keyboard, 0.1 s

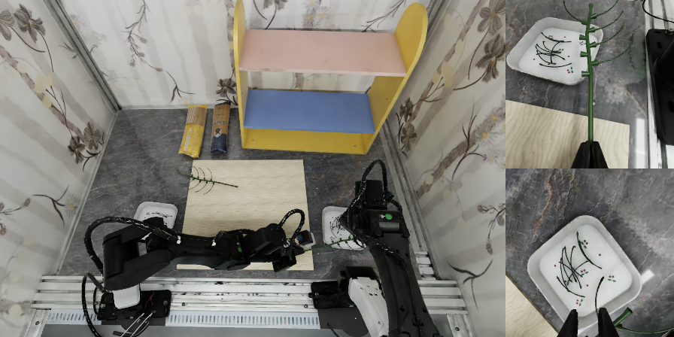R 278 787 304, 14 93 34, 72 14 -68, 16. L 118 833 243, 79 59 15, 18 1 -98, 4. Camera 894, -2 84 54, 100 3 0

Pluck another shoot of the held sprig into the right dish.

R> a1 f4 w5 k2 q1 L> x4
